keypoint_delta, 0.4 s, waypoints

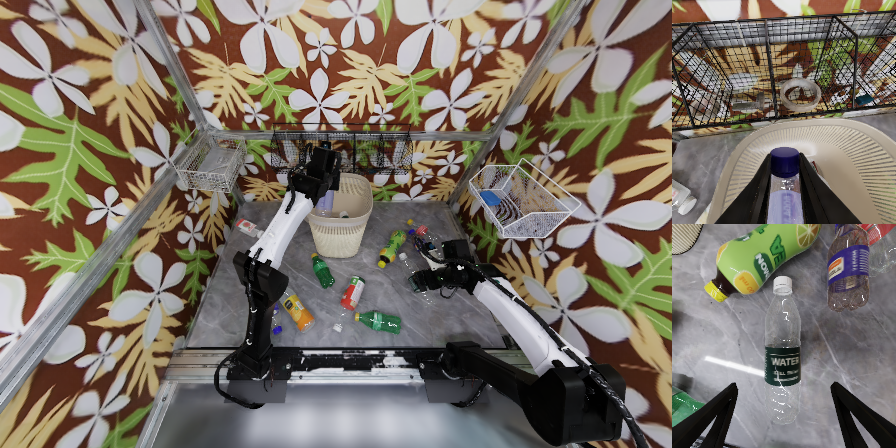R 333 689 307, -11 92 38, 96 0 28, 95. L -29 462 598, 9 50 86, 99 2 -12, 29. Camera 797, 0 78 63, 100 0 0

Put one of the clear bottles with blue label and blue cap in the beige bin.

R500499501496501497505501500 L500499502472499503530501496
